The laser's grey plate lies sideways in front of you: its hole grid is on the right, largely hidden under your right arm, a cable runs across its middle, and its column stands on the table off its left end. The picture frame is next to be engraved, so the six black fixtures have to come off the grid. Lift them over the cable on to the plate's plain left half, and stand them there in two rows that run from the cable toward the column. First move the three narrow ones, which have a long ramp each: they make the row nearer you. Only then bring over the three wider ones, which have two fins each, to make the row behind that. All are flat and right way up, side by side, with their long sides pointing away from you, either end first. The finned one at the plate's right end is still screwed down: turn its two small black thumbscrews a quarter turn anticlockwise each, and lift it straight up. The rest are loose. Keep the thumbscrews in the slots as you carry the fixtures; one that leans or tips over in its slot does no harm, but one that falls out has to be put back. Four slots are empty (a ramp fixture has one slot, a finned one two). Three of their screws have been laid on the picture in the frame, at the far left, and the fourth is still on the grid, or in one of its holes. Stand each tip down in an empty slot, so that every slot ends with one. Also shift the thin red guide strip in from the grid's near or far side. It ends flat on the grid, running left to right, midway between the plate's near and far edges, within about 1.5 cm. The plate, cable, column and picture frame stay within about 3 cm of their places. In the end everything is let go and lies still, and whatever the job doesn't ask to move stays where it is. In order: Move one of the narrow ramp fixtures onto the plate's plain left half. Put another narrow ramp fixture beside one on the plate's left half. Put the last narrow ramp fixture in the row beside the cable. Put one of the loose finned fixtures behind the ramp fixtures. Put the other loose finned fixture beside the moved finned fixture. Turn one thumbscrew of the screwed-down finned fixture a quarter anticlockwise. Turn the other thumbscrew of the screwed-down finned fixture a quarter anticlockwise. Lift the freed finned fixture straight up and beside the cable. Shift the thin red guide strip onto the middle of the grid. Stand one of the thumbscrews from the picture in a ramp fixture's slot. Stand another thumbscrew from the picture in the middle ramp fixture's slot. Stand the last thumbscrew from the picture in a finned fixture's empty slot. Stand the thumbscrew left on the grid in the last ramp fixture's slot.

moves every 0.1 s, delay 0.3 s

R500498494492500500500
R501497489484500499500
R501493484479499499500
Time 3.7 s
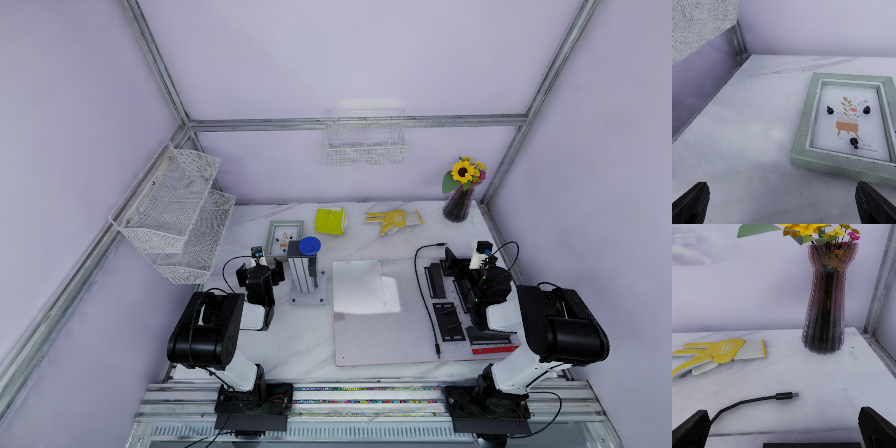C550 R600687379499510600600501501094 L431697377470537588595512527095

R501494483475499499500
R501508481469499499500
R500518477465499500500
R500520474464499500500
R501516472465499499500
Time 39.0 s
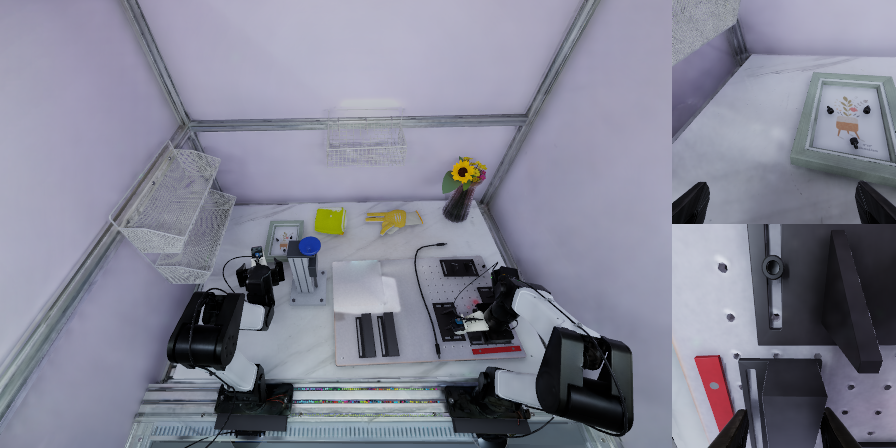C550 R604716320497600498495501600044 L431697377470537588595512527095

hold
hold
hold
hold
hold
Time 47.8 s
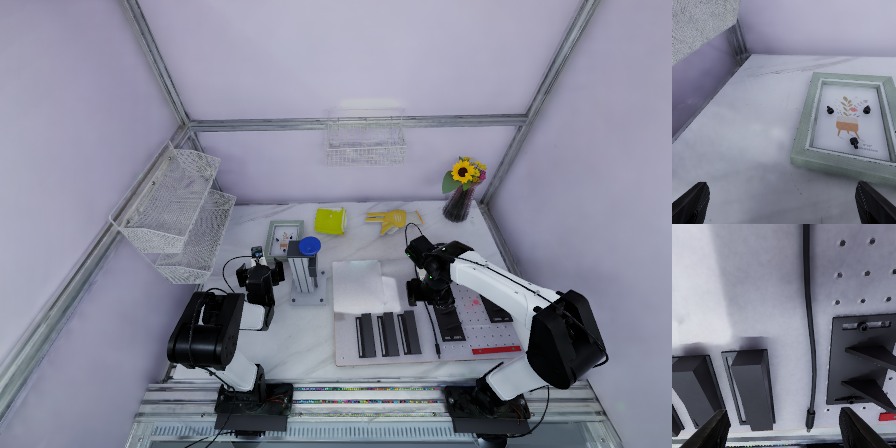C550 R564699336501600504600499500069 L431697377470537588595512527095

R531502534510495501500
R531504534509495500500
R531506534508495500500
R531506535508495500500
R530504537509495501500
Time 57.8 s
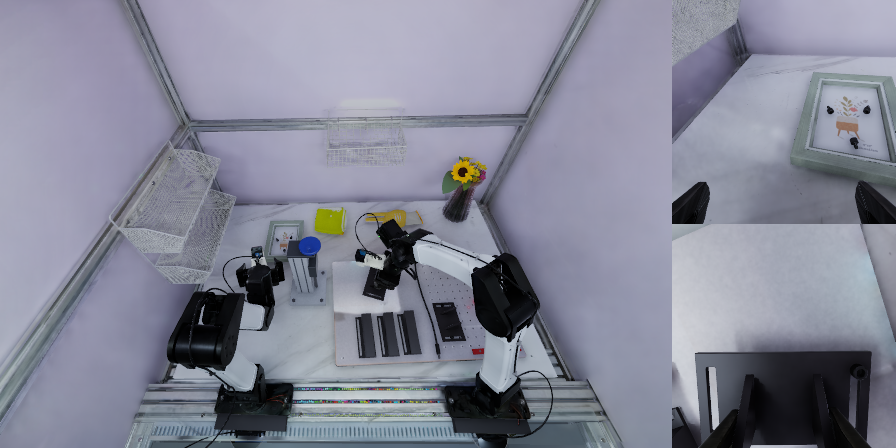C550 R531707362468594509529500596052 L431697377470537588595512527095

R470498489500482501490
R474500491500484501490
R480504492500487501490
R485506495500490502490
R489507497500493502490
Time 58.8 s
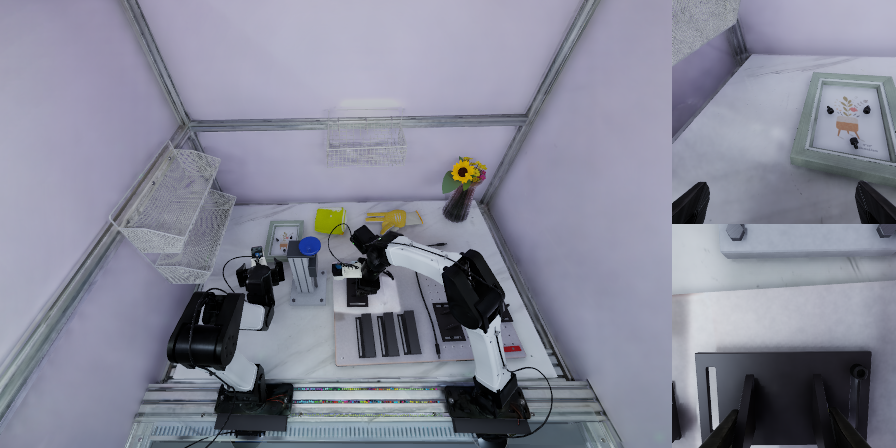C550 R514713359467595498499502600052 L431697377470537588595512527095

R495506497500497502490
R496505496499497501490
R496503496499497501490
R496501497499497501490
R496501497499497501490
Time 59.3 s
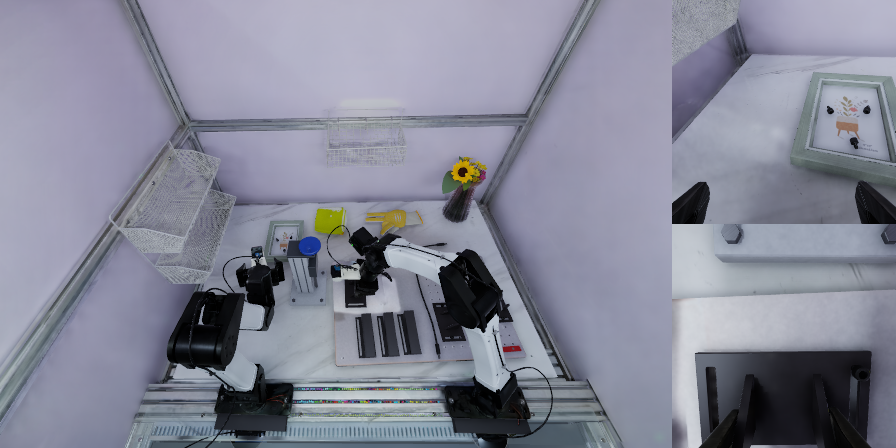C550 R513715359466594500498500600052 L431697377470537588595512527095

R496501496499497501490
R496501496499497501490
R496501496
R497501497
R497500497
R498500497
R498500497
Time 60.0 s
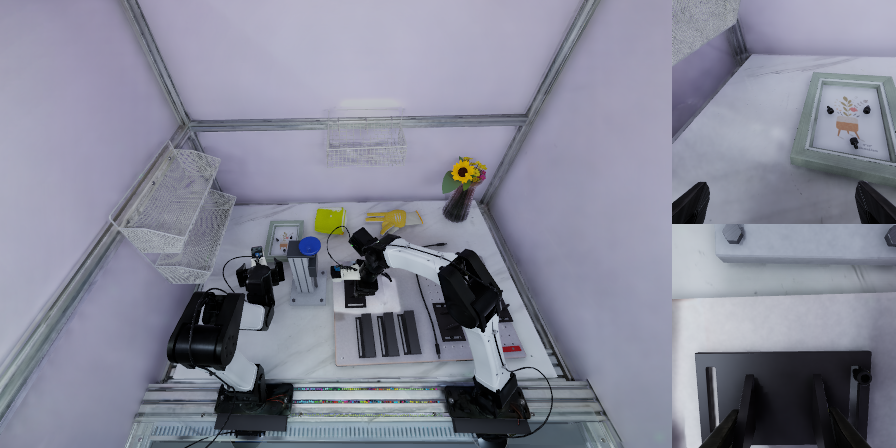C550 R513715359465594499497500600052 L431697377470537588595512527095

R498500497499499500516
R498500497499500500516
R499500498499500500512
R502496503
R503495505
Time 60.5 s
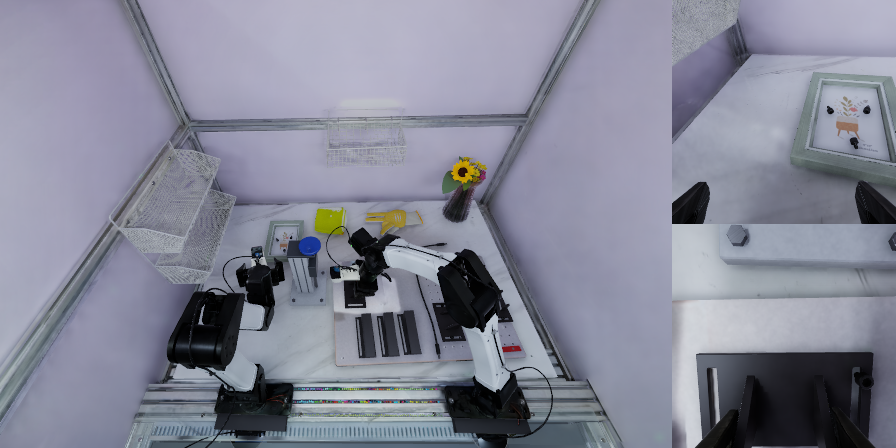C550 R511716358465594497495501600067 L431697377470537588595512527095

R503495505
R502480504
R502464504
R502451504
R504444502
R514447496502501499500
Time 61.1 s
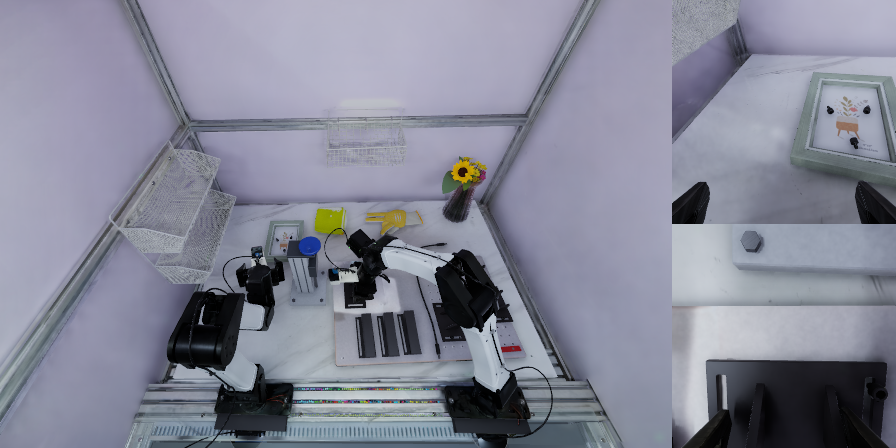C550 R511714357465594496494503600067 L431697377470537588595512527095

R524452491501501497500
R537466487501501495500
R545477486501501494500
R546486486502500493500
R548493485502500492500
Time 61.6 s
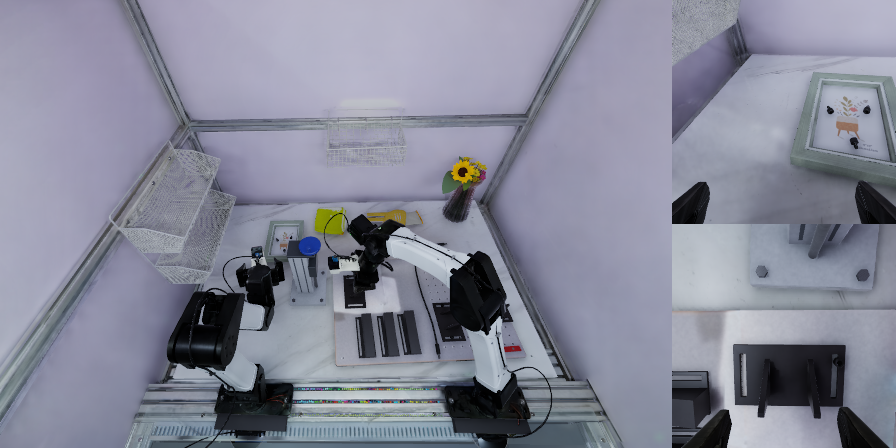C550 R513698357465594496495502600067 L431697377470537588595512527095

R547496485503499492500
R549497485503499492500
R551496486503499492500
R551495486504499492500
R550496485504499491500
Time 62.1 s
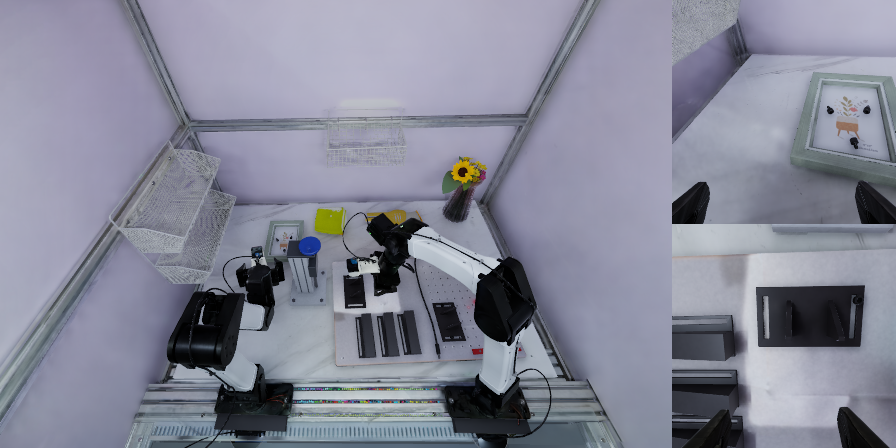C550 R528696352471596495496504600067 L431697377470537588595512527095

R550497484503498491500
R550498484503498491500
R551499484502498491500
R552499482502498491500
R552499482502498490500
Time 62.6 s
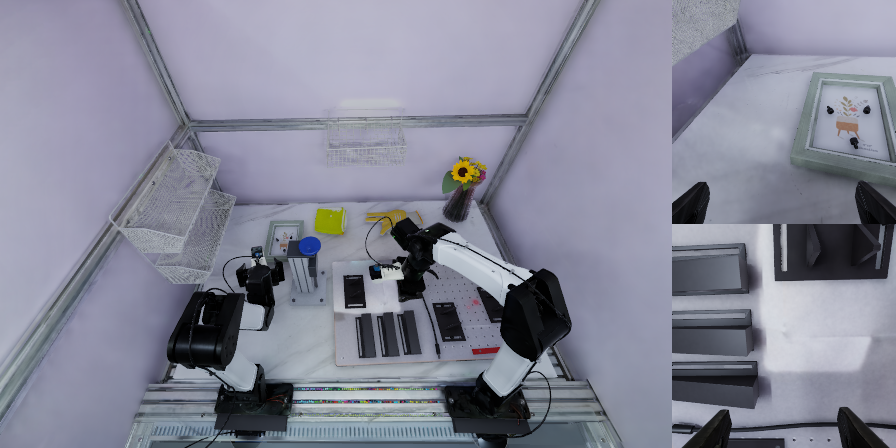C550 R547695346478598497497502600067 L431697377470537588595512527095

R551499481502497490500
R551499481501497490500
R551500480501497490500
R551501480501497490500
R548506480500497490500
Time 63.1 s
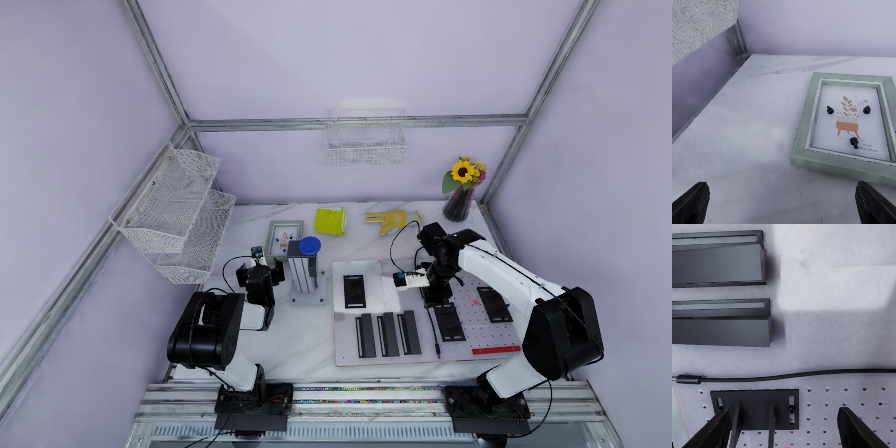C550 R565694341485599498497501600067 L431697377470537588595512527095

R542510481500496491500
R535512483500496492500
R525515488500496493500
R517515494502497494500
R511515497502498495500
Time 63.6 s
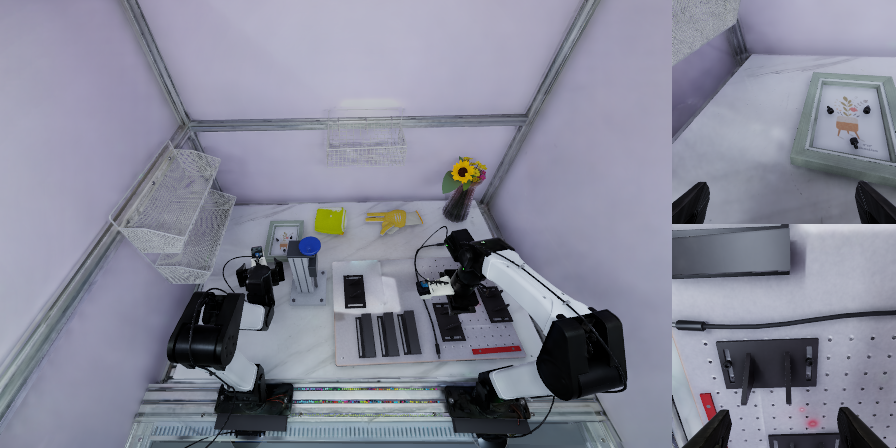C550 R580696335492600498498502600067 L431697377470537588595512527095

R510514498502499496500
R510511499502499496500
R509509498502499497500
R508509497501499497500
R507510497501500497500
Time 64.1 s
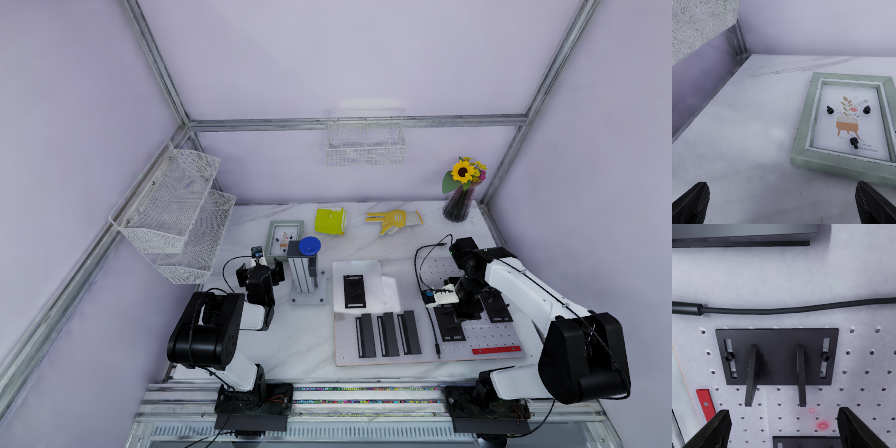C550 R584701334495600498495502600067 L431697377470537588595512527095

R507511497500500497500
R506510496500500497500
R506508496500500497500
R506506496499500496500
R506505496499500496500
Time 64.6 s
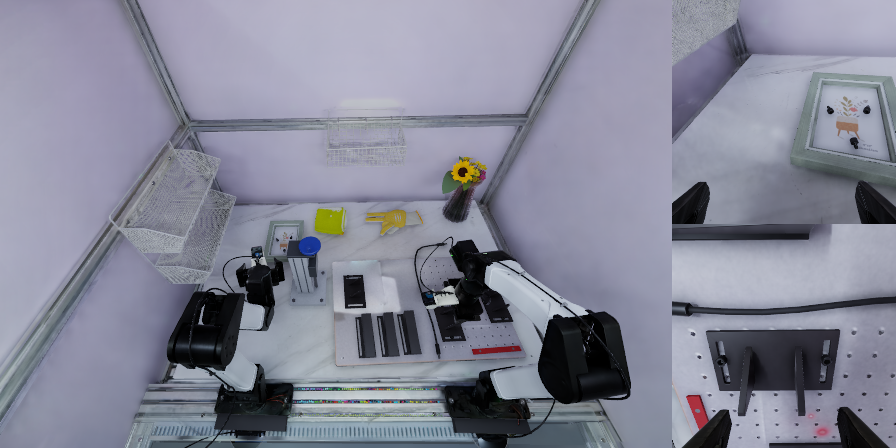C550 R584704334495600499495500600067 L431697377470537588595512527095

R506505495499500496500
R507504495499500497500
R506504495499500497500
R504502497
R502500499
